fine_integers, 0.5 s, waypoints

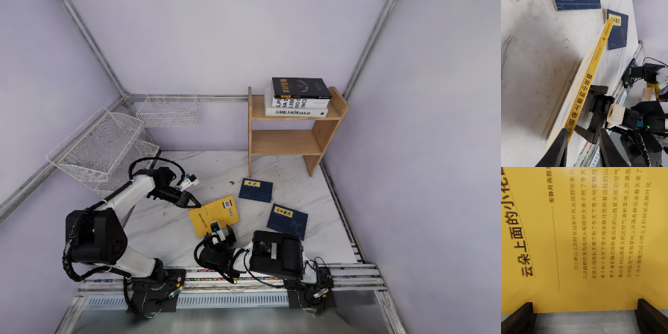R 188 87 16, 84 33 -43, 36 -93 0, 89. L 259 168 144, -11 -78 -62, -40 -53 74, 26. Camera -56 -61 795, 63 -1 -77, -1 -100 1
18770,8710,1552,-24611,-4544,-15474,8947,25862,16809,14441,21769,-5173,1059,2606

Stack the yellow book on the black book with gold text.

19342,8055,1553,-24788,-4270,-15829,8992,24429,16717,13851,21949,-5364,711,2590
